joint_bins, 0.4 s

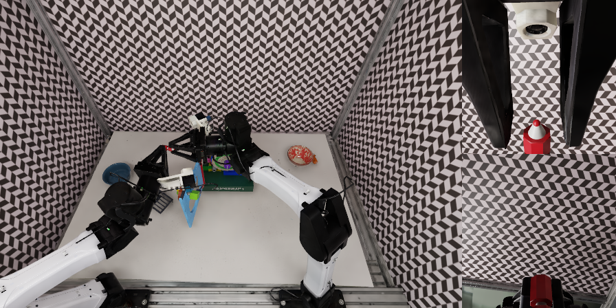R joints 36 105 90 17 -59 83, 322 106 375, -9 100 1, 15 3 -99, 30. L joints -44 56 41 26 -33 100, 311 139 373, 97 -18 15, 16 4 -99, 12. Camera -109 -52 870, 64 0 -77, 0 -100 0

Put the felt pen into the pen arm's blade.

128 129 129 127 127 128 0 128 128 129 128 127 128 0
